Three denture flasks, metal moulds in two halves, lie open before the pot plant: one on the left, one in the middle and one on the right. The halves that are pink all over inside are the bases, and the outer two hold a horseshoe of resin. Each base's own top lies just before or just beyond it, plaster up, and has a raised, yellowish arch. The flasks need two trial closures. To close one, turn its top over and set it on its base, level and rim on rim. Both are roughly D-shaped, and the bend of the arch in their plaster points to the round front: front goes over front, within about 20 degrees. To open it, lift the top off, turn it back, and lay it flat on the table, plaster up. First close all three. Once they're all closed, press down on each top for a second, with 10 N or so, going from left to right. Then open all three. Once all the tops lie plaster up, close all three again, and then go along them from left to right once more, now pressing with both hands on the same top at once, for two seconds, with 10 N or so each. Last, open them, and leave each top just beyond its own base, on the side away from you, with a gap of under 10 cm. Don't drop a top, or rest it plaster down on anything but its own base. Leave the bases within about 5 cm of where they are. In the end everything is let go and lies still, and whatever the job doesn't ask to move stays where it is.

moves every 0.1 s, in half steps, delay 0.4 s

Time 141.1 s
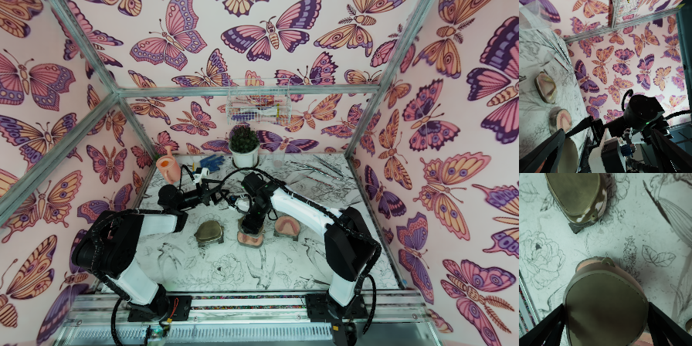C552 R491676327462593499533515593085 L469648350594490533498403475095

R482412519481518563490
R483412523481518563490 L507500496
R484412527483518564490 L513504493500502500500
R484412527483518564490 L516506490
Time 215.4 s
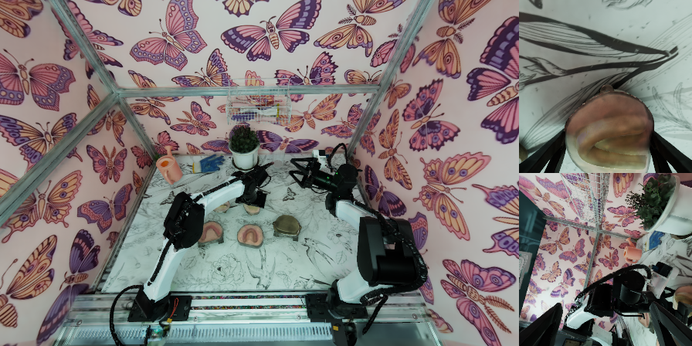C552 R530635363412495547506597521095 L491699362506597525598499479088

R485488467511496501500 L538348513521504429490
R482486461511496501500 L543358508517504428490
R481484457511496501500 L544362503515504428490
R481484455511496503500 L544362503516504426490
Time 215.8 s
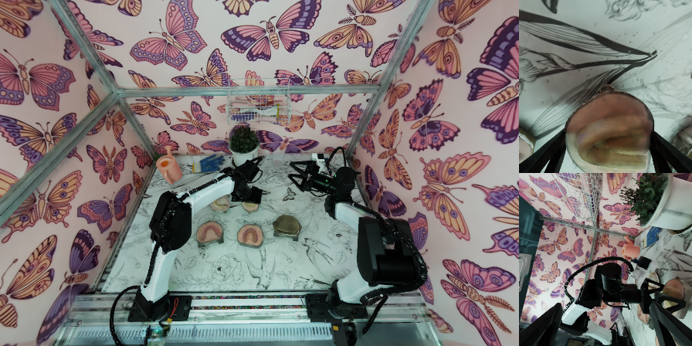C552 R530638362412496546506598518095 L489690361522595524597482481088

R481488455511496503500 L544356501518504425490
R481490455511496503500 L548350502520504423490
R481488455511496503500 L550344502522504422490
R485480467511498503500 L547360505521506437490
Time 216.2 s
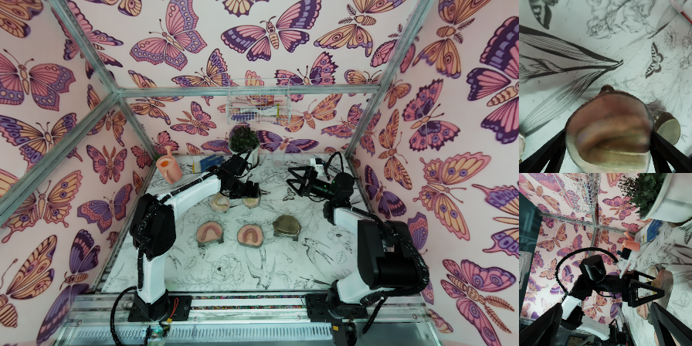C552 R528641357411496545505598519095 L491680360544586525589459482088

R486478468511498503500 L544360501523506436490
R483482467511498503500 L543358499522506433490
R478486462509498504500 L544356493523506426490
R476488461509498504500 L548346492524506424490
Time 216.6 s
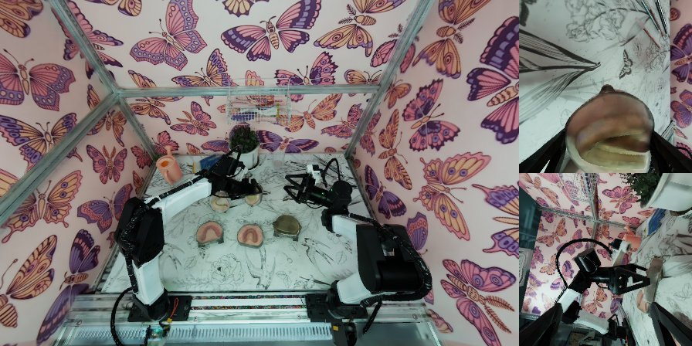C552 R525644351410495542504598519095 L494673359563573525577438486088

R483482471509500504500 L541350498527506435490
R492478484511500503500 L533358500529508450490
R490478486509500504500 L534352496530508445490
R485480483509500504500 L536354487530508439490
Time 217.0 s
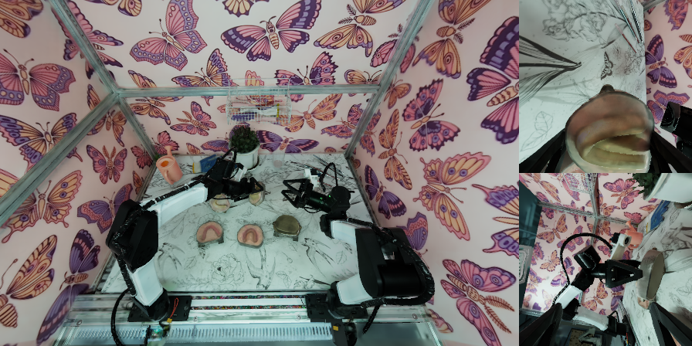C552 R522645346409495541503598519095 L498669357576560526564424489088

R483484484507500502500 L533360483529508443490
R484482485507500502500 L533358483531508443490
R491478490509500502500 L528356489533510450490
R489480490507500502500 L529356484534510448490
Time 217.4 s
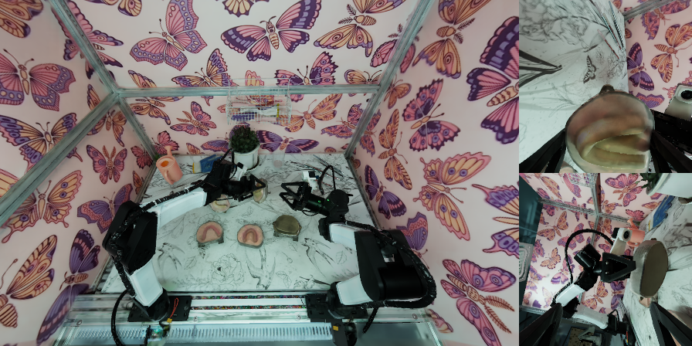C552 R521645344409493540502598521095 L501665358584547528551415491088

R489482490507500502500 L528360481535510450490
R489482490507500502500 L525370477534510454490
R487482491507502502500 L523374476531510453490
R488482493507502502500 L523374476532510449490
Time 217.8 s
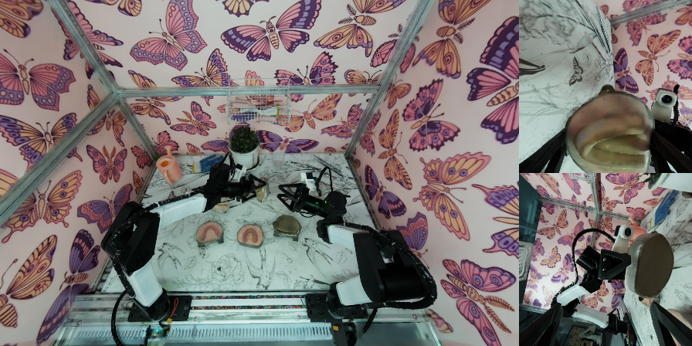C552 R519646343408493539502598521095 L503662358589535530539408492088

R488482493509502502500 L519380479532510449490
R488482495509502502500 L517390479531508451490
R486482495509502502500 L514402480530508455490
R488482495509500502500 L509410479528508464490
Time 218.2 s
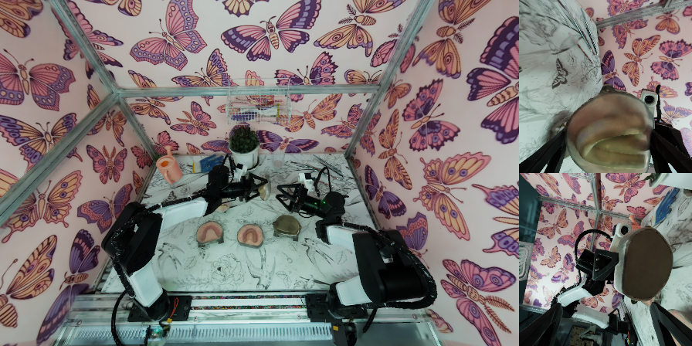C552 R517646342408493539501598520095 L506658357592523532527404491088

R493482496508502500500 L505412480528508470490
R497482497508502500500 L503412479529508474490
R497482497508502500500 L503416479530508478490
R497482495506500500500 L503424479528508481490
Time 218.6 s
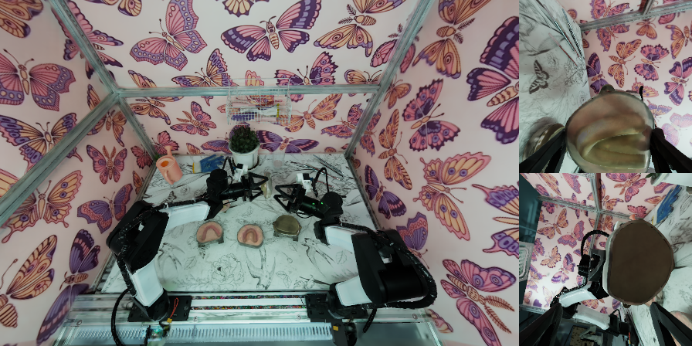C552 R515646342408493539501598520095 L508654357594509532513402489088

R497482495506500500500 L501428479526506481490
R499484496506500500500 L501432481525506483490
R500490498 L500438485523504486490
R500496500 L500442490519502487490
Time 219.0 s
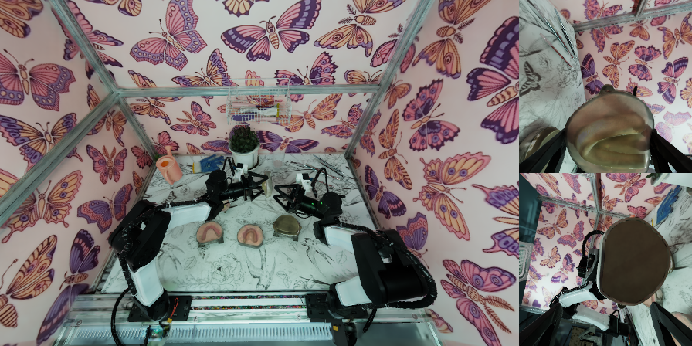C552 R515646342408493540501598521095 L508652357595505532509401488088

L497448495518500489490
L495458497515498492490
L495468497511498495490
L498482499505498497490
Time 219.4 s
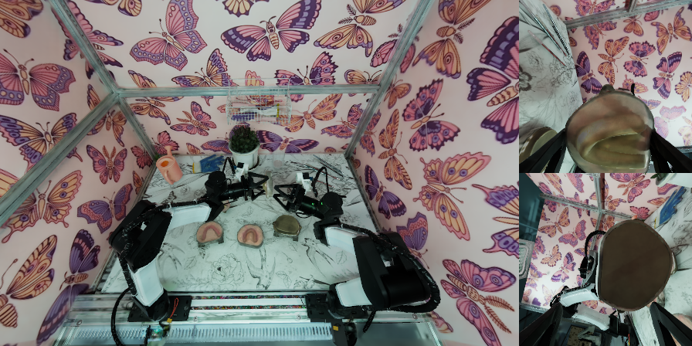C552 R515644341408492539501597523095 L509649355596500529505401484088

hold
L499510504
L501512504
L501512504
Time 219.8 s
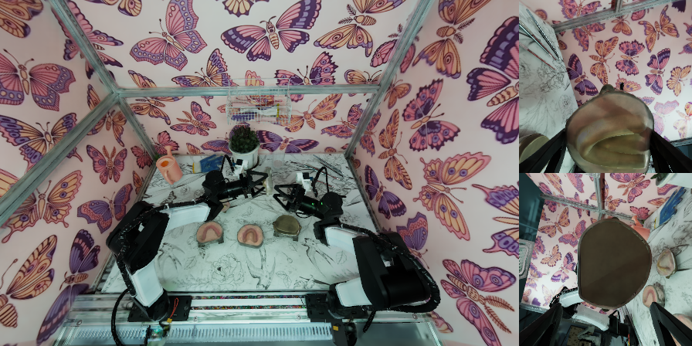C552 R515644341408492539501597523095 L508643354596494529501403477088

L501512504
L501510504
L501510504
L501510504
L501510504
L500508502
L500508502
L500506502
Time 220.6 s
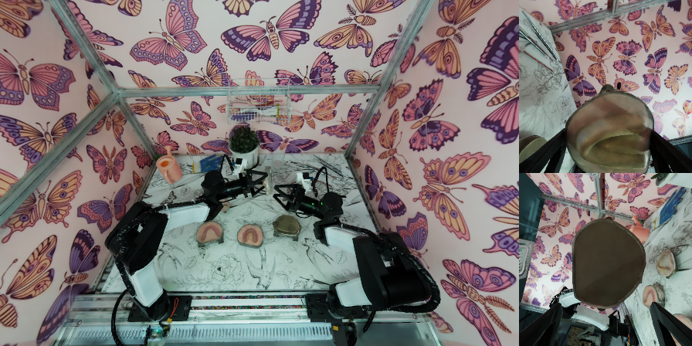C552 R515644341408492539501597523095 L508642354596493529500403476088

L500506502
L500506502
R488496501 L500504502
R478496503 L500504502
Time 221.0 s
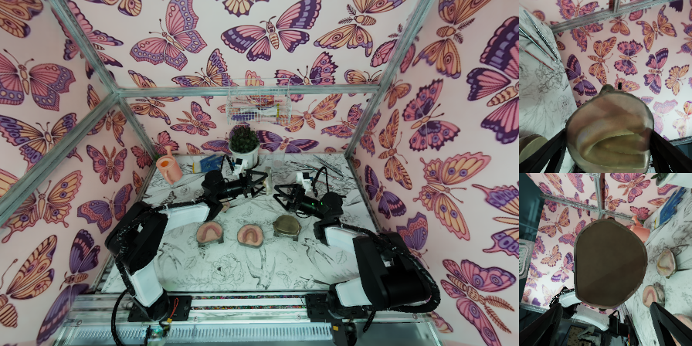C552 R515644341408492539501597523095 L508642354596493529500403476088

R473498509 L500504502
R478502518 L500504502
R491510531 L500504502
R500518541495506497500 L500504502
R503522536493506498500 L502504500
R504518534496504499500 L501504498
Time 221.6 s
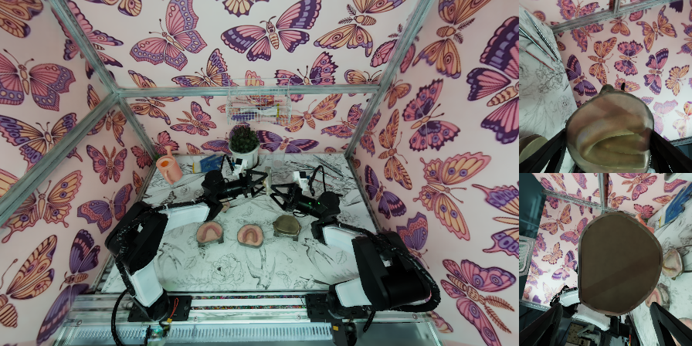C552 R511641341408490538500597526095 L508642354595493529501403476088

R506514532 L501504498
R506512533 L501504498
R507510529 L501504498
R507508527 L501502498
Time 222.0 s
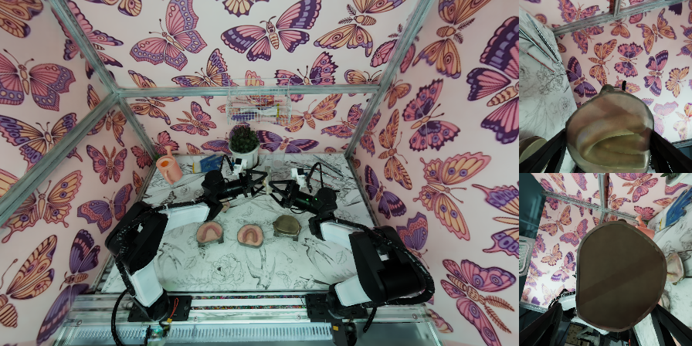C552 R510641344408490538500597526095 L508642355595493531501403476088

R507506527 L501502498
R507504529
R508504525
R509504518
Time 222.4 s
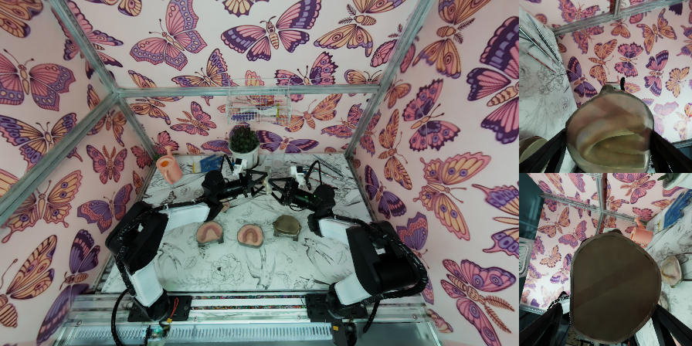C552 R509642347408491538500597525095 L508643355595493531501403477088

R508504515
R507504513
R507504513
R507504513
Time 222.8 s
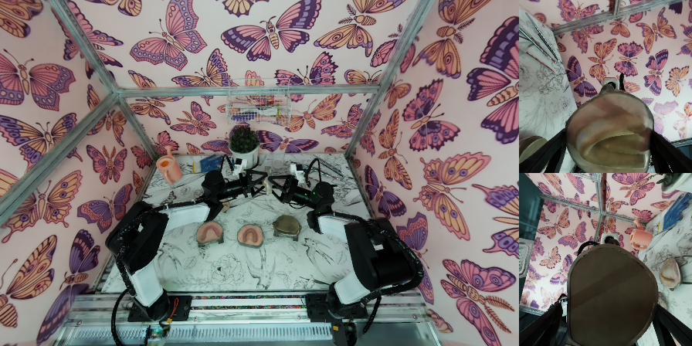C552 R509642350408491538501597525095 L508642355595493530501403476088

R507504511
R504502507
R502502501
L499496502
